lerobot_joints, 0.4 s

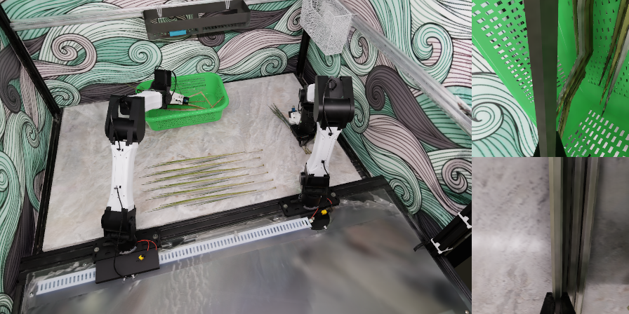R joints -18 95 52 -47 0 -23, 252 -380 23, 1 0 -100, 10 -100 0, 6. L joints -22 135 103 -3 -26 99, 612 131 101, 85 12 -51, -52 37 -77, 2. Camera -509 94 929, 63 -17 -75, -26 -97 0
{"right_j1.pos": -17.7, "right_j2.pos": 95.1, "right_j3.pos": 52.2, "right_j4.pos": -47.3, "right_j5.pos": -0.3, "right_j6.pos": -22.6, "right_grip.pos": 6, "left_j1.pos": -21.6, "left_j2.pos": 135.4, "left_j3.pos": 102.9, "left_j4.pos": -2.7, "left_j5.pos": -25.8, "left_j6.pos": 98.9, "left_grip.pos": 2}

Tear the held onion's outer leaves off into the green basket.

{"right_j1.pos": -17.7, "right_j2.pos": 95.1, "right_j3.pos": 52.2, "right_j4.pos": -47.3, "right_j5.pos": -0.3, "right_j6.pos": -22.6, "right_grip.pos": 19, "left_j1.pos": -21.7, "left_j2.pos": 135.2, "left_j3.pos": 102.5, "left_j4.pos": -2.0, "left_j5.pos": -26.2, "left_j6.pos": 98.7, "left_grip.pos": 32}
